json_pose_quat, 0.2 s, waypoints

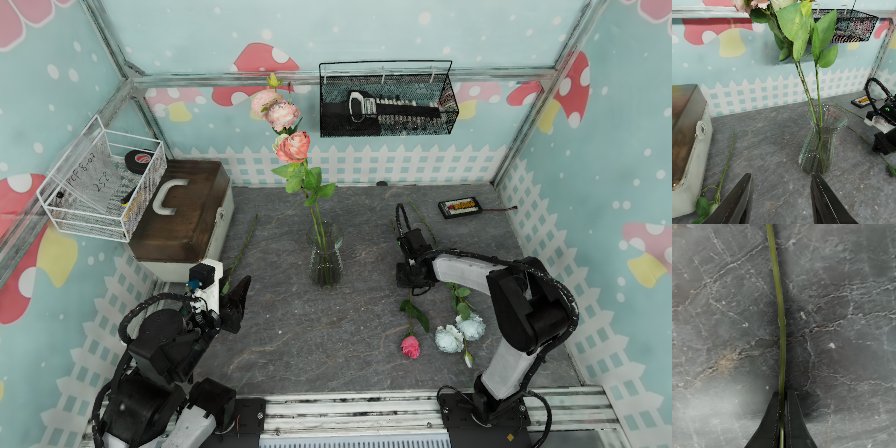R 345 -185 14, 35 -1 -94, -3 -100 0, 3. L 190 234 314, 93 -33 -17, -34 -94 0, 39. Camera -126 52 889, 61 -2 -79, -2 -100 1
{"right": {"position": [0.345, -0.185, 0.014], "rotation": [0.001, 0.984, -0.017, 0.178], "gripper": 0.003}, "left": {"position": [0.190, 0.234, 0.314], "rotation": [0.112, 0.755, -0.130, 0.633], "gripper": 0.039}}

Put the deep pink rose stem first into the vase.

{"right": {"position": [0.323, -0.198, 0.082], "rotation": [0.057, 0.986, 0.029, 0.154], "gripper": 0.000}, "left": {"rotation": [0.113, 0.755, -0.129, 0.633], "gripper": 0.038}}
